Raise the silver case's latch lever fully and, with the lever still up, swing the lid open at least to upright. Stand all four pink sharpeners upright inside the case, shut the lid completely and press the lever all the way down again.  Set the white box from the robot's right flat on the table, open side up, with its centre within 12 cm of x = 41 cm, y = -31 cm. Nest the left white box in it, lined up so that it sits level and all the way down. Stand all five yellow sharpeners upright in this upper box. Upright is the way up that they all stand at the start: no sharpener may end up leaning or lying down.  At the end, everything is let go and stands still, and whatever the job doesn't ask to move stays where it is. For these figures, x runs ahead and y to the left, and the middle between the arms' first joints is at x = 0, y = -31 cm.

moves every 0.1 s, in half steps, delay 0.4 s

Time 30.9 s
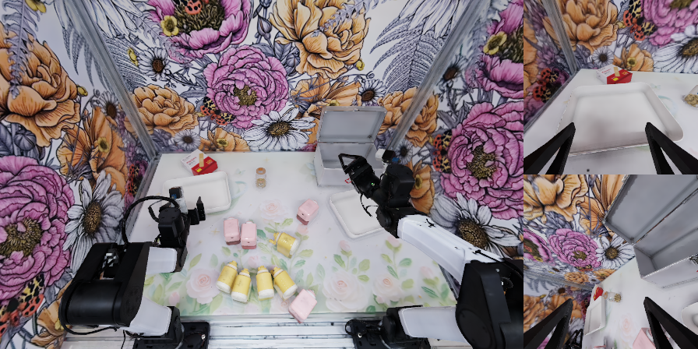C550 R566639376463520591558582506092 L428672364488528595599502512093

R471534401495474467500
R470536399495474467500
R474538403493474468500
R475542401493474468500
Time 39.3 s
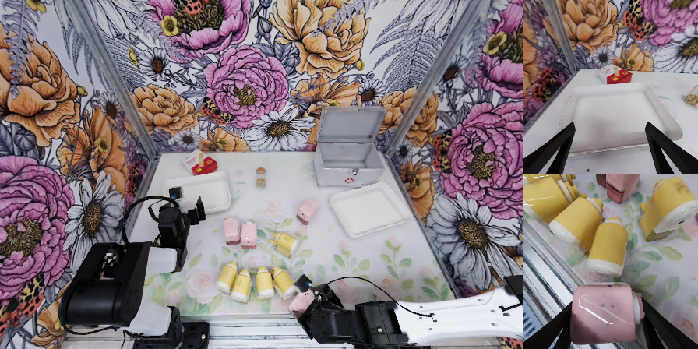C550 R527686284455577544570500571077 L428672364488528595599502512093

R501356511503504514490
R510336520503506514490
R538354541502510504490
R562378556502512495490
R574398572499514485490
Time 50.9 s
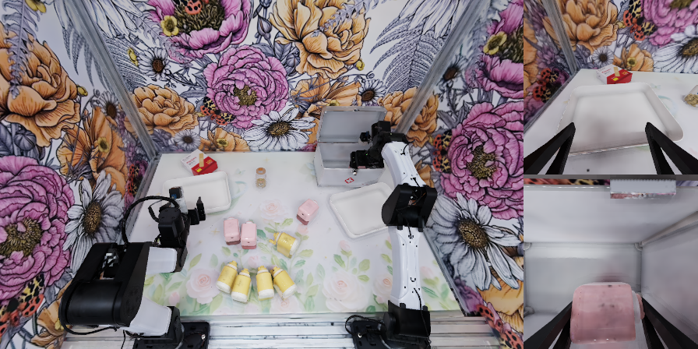C550 R604683415500592540600500501077 L428672364488528595599502512093

hold
R502500499500500500514
R502500499500500500511
R502498499501500502509
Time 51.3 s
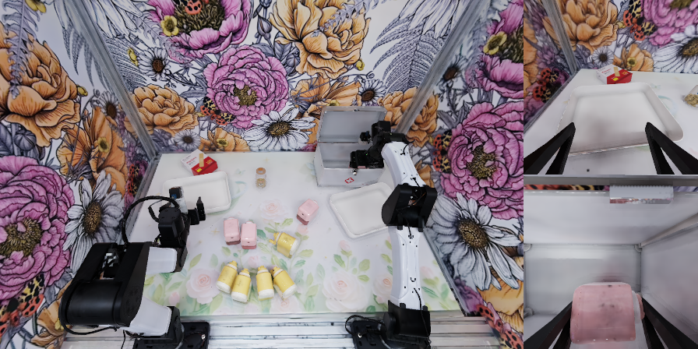C550 R604683415500592540600500501077 L428672364488528595599502512093

hold
R500498496
R499492498
R499490498
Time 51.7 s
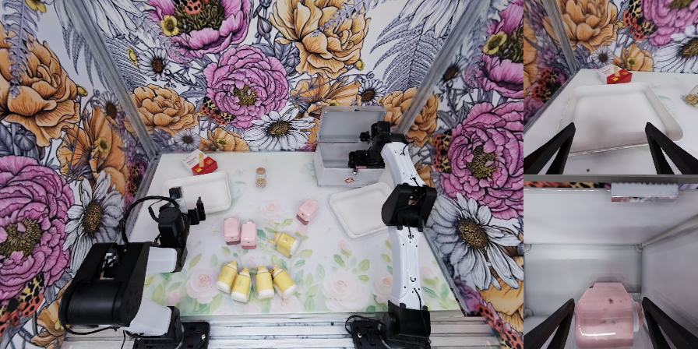C550 R604683415500591540600500501088 L428672364488528595599502512093

R502490499
R499490498
R499490498
R499490498
R499488498
R499488498
R499490498
R499490498
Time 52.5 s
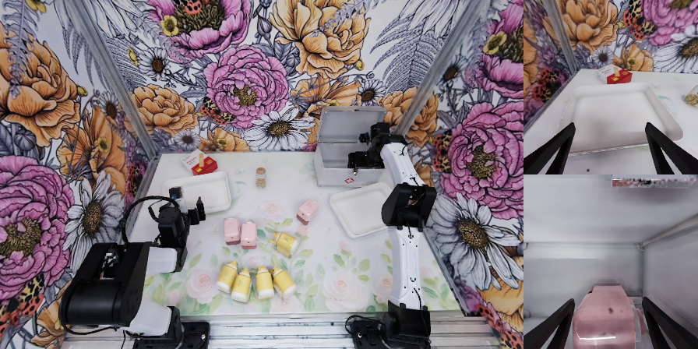C550 R604685415500592540600500501088 L428672364488528595599502512093

R500492500
R498494501
hold
hold
hold
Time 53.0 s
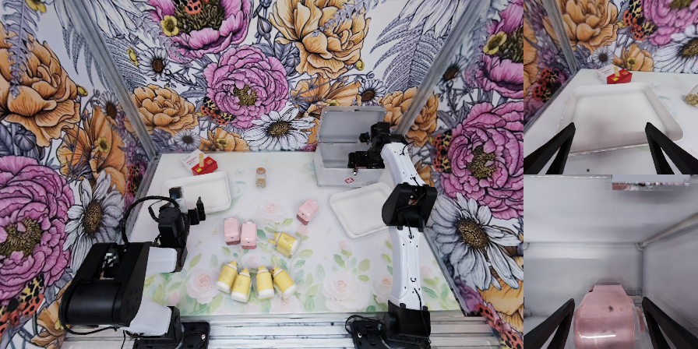C550 R604684415500592540600500501088 L428672364488528595599502512093

hold
hold
hold
hold
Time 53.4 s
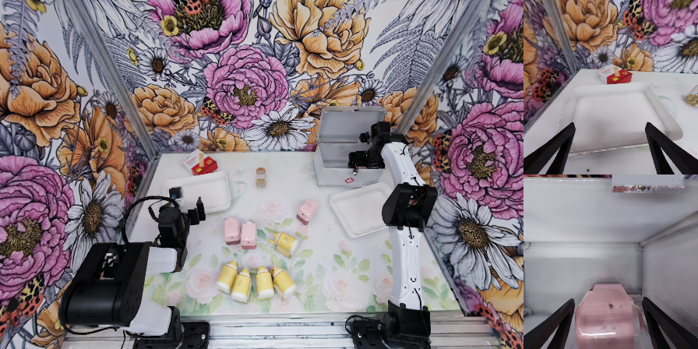C550 R604683414500592540600500501088 L428672364488528595599502512093

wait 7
R500456500511500499500
R500406500520500499500
R497366477521500498500
R497334459521500498500
R489338434520496499500
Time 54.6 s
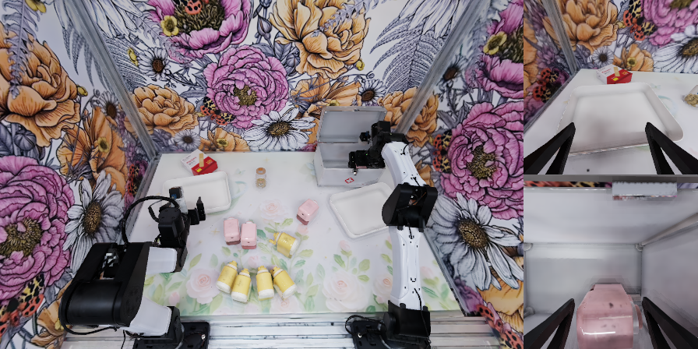C550 R604683415500592540600500501088 L428672364488528595599502512093

R483358421515494499500
R467416416509486500506
R456458426507480501506
R453490436504478500500
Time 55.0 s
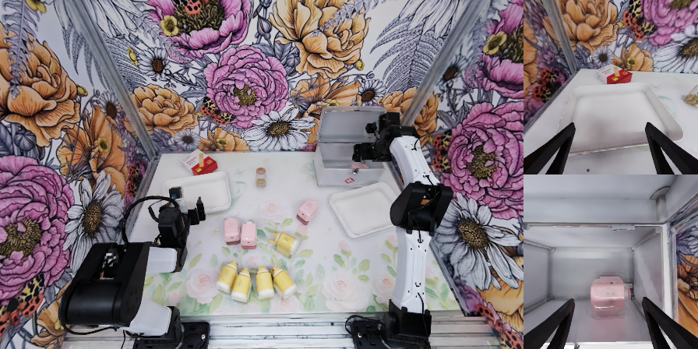C550 R603665411500587548600499501088 L428672364488528595599502512093

R443504448507472501500
R433504451510470502500
R428504446512468501500
R448494468513476500500
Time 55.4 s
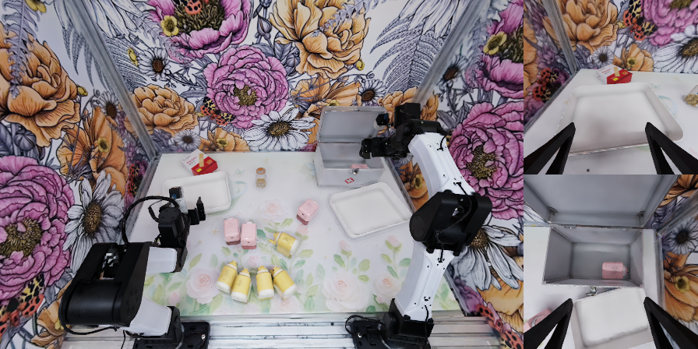C550 R599648397497585553600500505093 L428672364488528595599502512093

R448492468513474500500
R446498464514474502500
R435510445510470502500
R448506459508476503500
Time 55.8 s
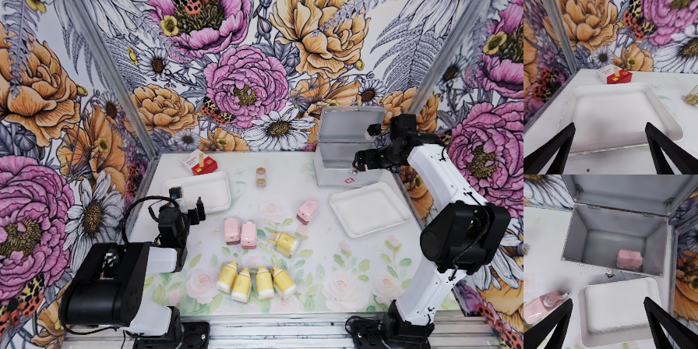C550 R590650387489584553598501519093 L428672364488528595599502512093

R445498462510474502500
R445502458512474501500
R435512441510470502500
R446508455507476501500
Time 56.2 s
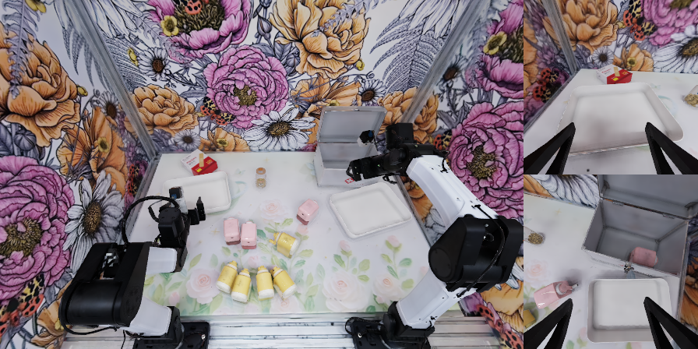C550 R582650380482582554595501531093 L428672364488528595599502512093

R448502459510476502500
R445506456510474502500
R433516437508470503500
R448510454506476504500
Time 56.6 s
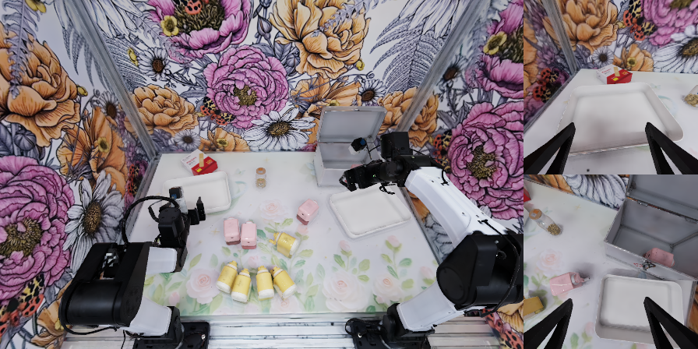C550 R573651372474580554591501542093 L428672364488528595599502512093

R449508456508476503500
R446512455508474503500
R438520444505472502500
R437540458501474502500
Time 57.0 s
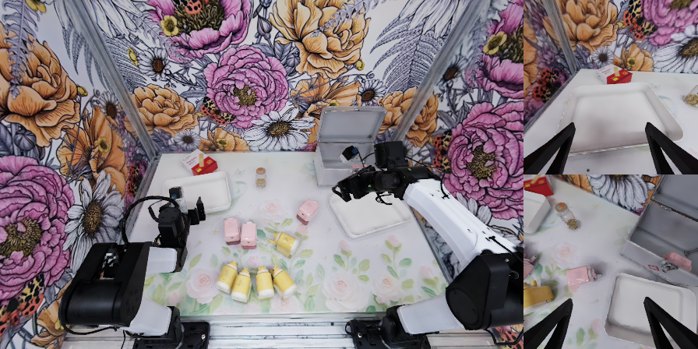C550 R565651364467578553585500553093 L428672364488528595599502512093

R447560479498482501500
R455578496496486500500
R467572501495490498500
R474568511496494500500
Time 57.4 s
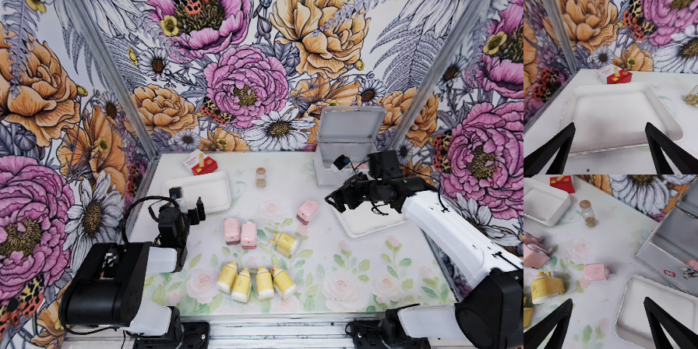C550 R556652357460576551577499563093 L428672364488528595599502512093

R481560516
R484558517
R485556514497500499500
R486550512
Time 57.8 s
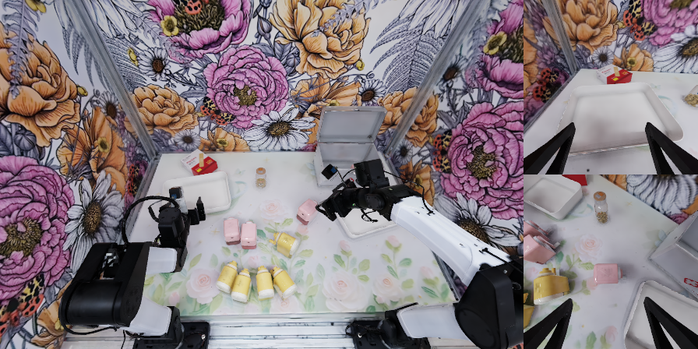C550 R550660355456577547573500569093 L428672364488528595599502512093

R488544508
R492544506
R496546504
R496546504494504496500
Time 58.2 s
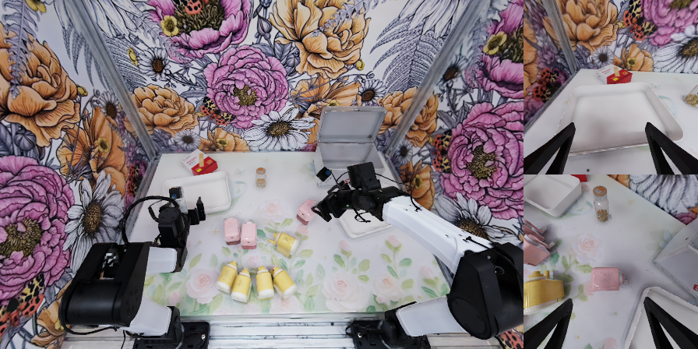C550 R548665358455576547572499570093 L428672364488528595599502512093

R497548504494504496500
R498542501496504496500
R501538497496504496500
R504532496496504496500
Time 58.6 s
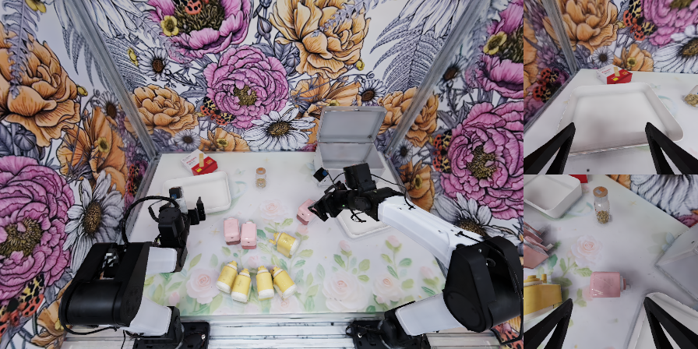C550 R546667359454575547571499570093 L428672364488528595599502512093

R504532496494502496500
R504532494494502496500
R504532494494502496500
R505530493494502496500
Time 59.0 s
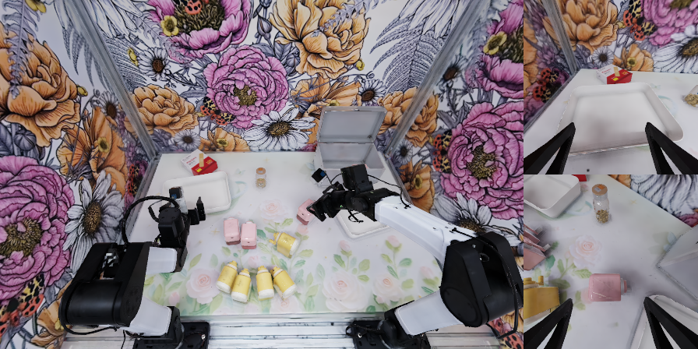C550 R545669360455575548572499570093 L428672364488528595599502512093

R503518496
R500506500
hold
hold
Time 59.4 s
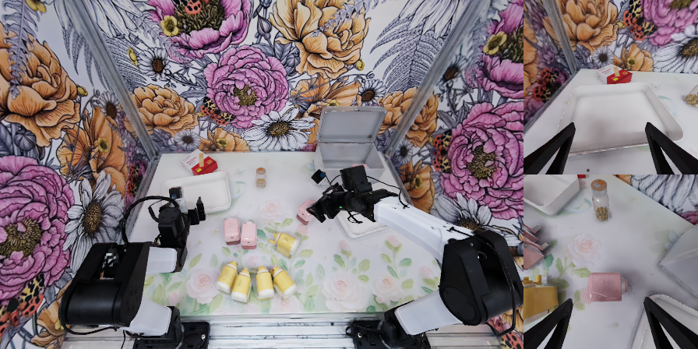C550 R545672360456576547572499570093 L428672364488528595599502512093

hold
hold
R493518508
R487534513
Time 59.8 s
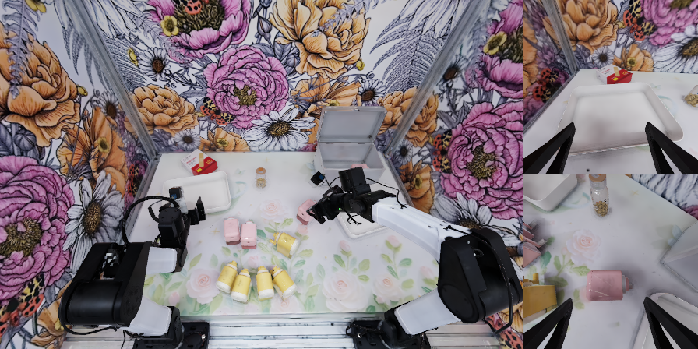C550 R546673359456577546572499569093 L428672364488528595599502512093

R483544515
R489534510
R492522511
R493514513
R491518513
R491522509
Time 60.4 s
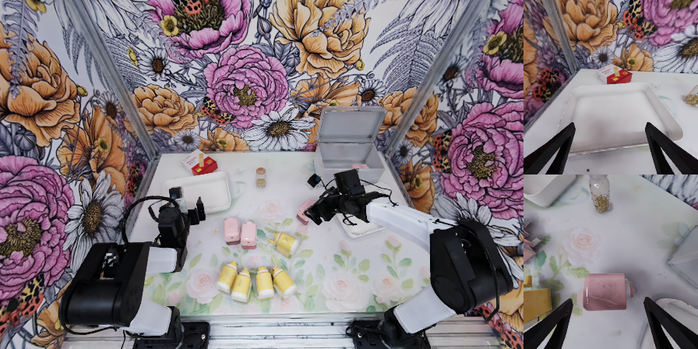C550 R544679361457578545572500570093 L428672364488528595599502512093

R493520508
R494516505
R495516507
R496516504
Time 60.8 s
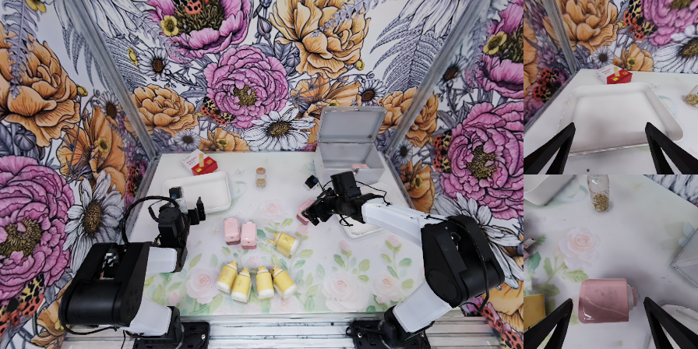C550 R542682362456578546572500569093 L428672364488528595599502512093

R497512504
R500506500
hold
hold
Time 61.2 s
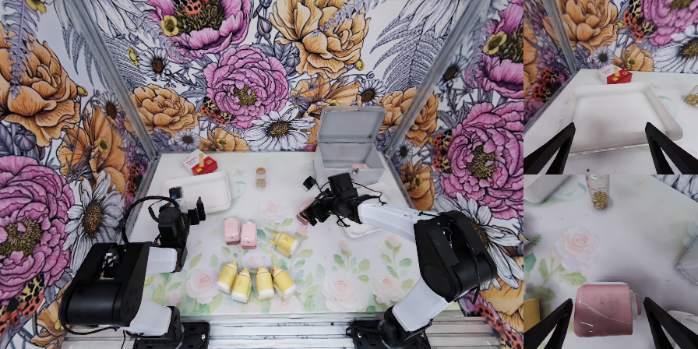C550 R541684363456577546572500569093 L428672364488528595599502512093

hold
hold
R500502500500500500467
R500500500500500500467
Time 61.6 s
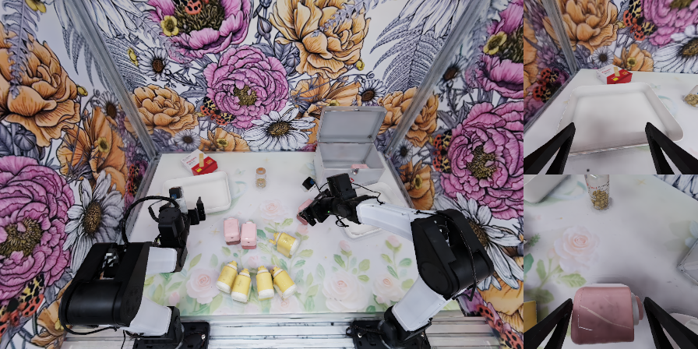C550 R541685364456577546572499569093 L428672364488528595599502512093

R500500500500500500482
R500500500500500500484
R500500500500500500484
R500500500500500500484
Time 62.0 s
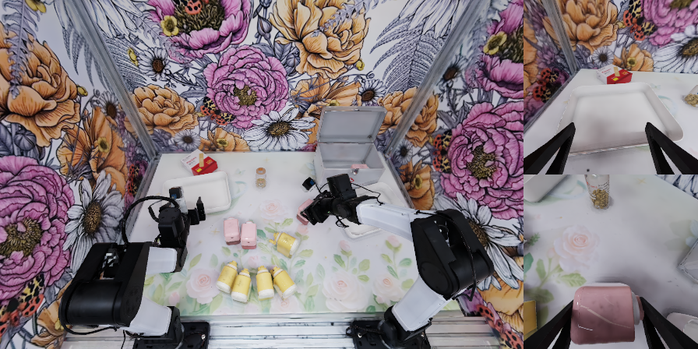C550 R541685364456577546572499569078 L428672364488528595599502512093

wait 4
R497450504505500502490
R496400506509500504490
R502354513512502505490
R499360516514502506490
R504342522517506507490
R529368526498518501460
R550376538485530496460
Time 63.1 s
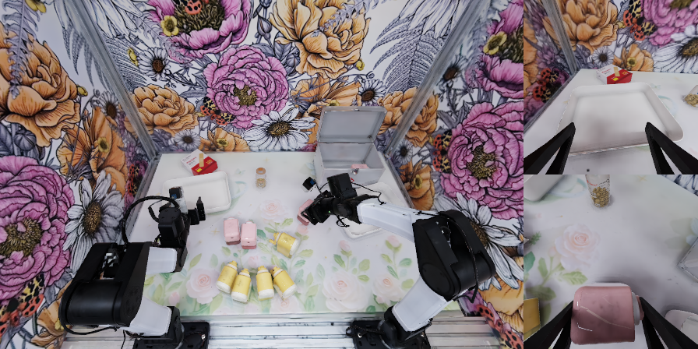C550 R541683363457578545572500569077 L428672364488528595599502512093

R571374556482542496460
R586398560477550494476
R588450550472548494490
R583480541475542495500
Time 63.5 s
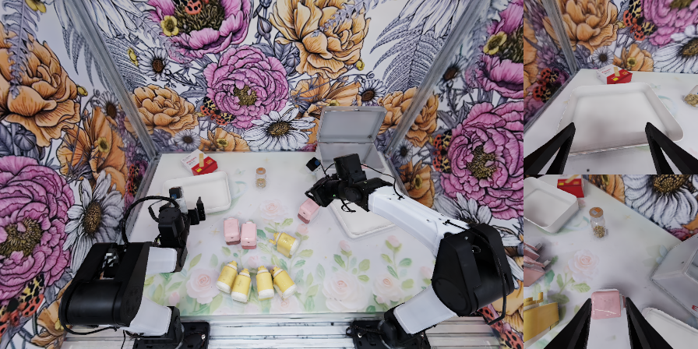C550 R540663367455573552573497568044 L428672364488528595599502512093

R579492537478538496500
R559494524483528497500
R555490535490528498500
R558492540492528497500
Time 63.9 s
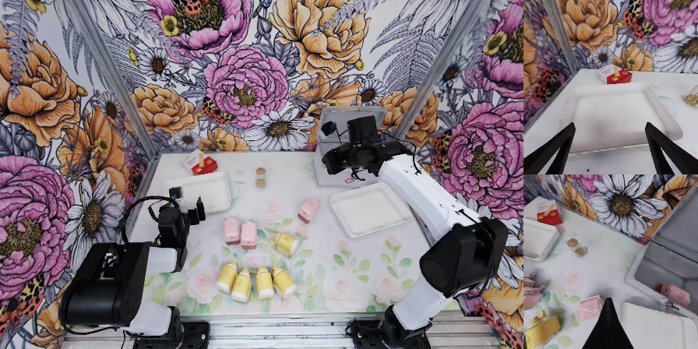C550 R550639382468574560587498549000 L428672364488528595599502512093

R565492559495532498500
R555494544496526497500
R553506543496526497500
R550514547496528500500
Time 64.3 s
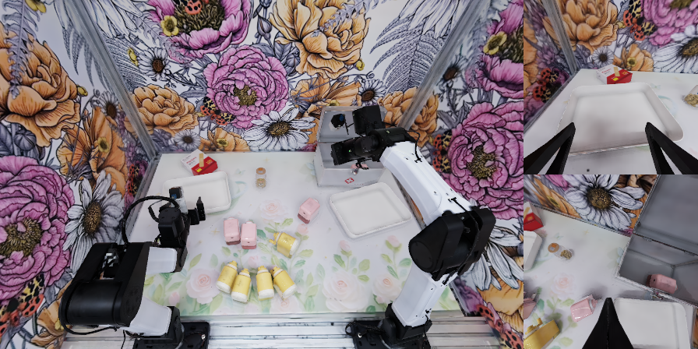C550 R559639389477578558593500536000 L428672364488528595599502512093

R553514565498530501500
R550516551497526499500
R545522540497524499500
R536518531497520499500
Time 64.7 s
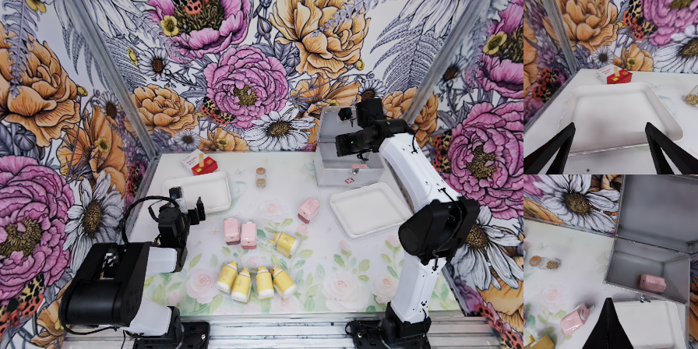C550 R565639398485579560597500524000 L428672364488528595599502512093

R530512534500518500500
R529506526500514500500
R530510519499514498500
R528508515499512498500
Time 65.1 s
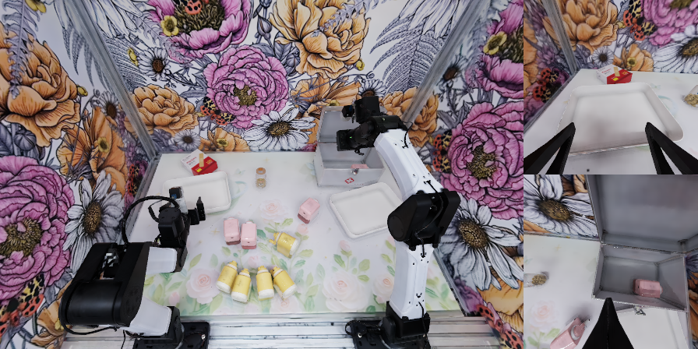C550 R570643406491579561599500514000 L428672364488528595599502512093

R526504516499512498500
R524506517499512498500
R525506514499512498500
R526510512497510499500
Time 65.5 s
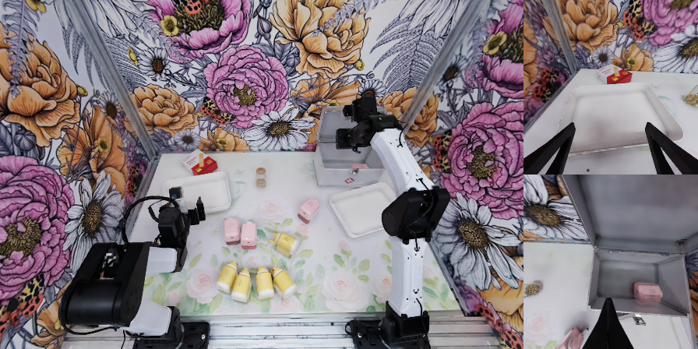C550 R573646411495579561600501507000 L428672364488528595599502512093

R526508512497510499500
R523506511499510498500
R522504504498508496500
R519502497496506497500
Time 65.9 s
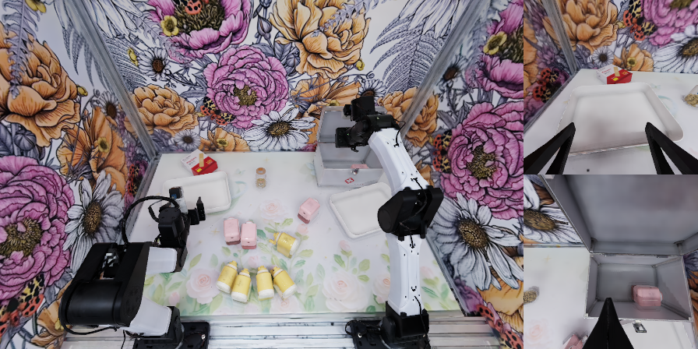C550 R574647414497579562600501504000 L428672364488528595599502512093

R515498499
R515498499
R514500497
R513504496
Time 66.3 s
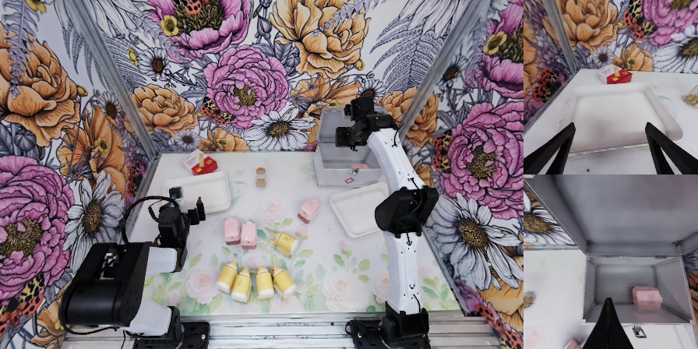C550 R575649416499579562600501501000 L428672364488528595599502512093

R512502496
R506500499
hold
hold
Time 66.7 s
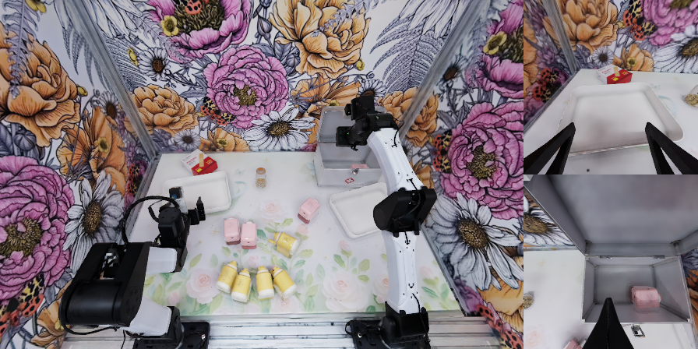C550 R576648416500579561600500500000 L428672364488528595599502512093

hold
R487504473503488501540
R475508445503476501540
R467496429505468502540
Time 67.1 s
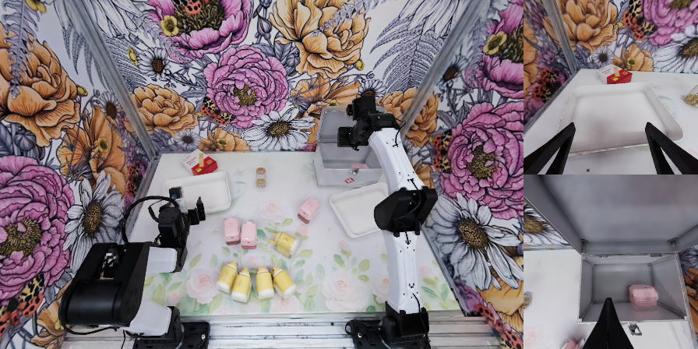C550 R577649415501580561600500499000 L428672364488528595599502512093

R456440444525462505540
R448416454533458508540
R448430450528458506528
R447448444523456506512
R445466434519454506500
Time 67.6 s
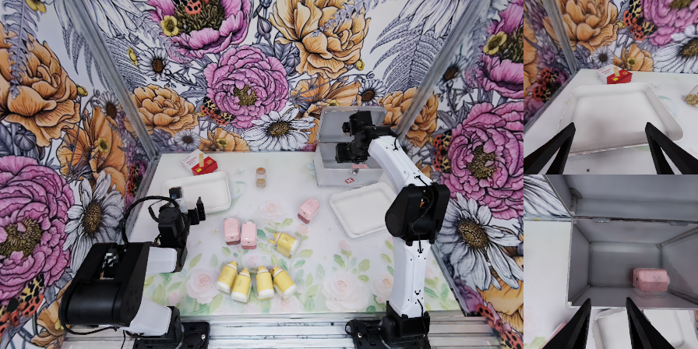C550 R577661404499587550600499505055 L428672364488528595599502512093

R444474432516454505500
R442468428518454504500
R442464428519452506500
R444466428519454506500
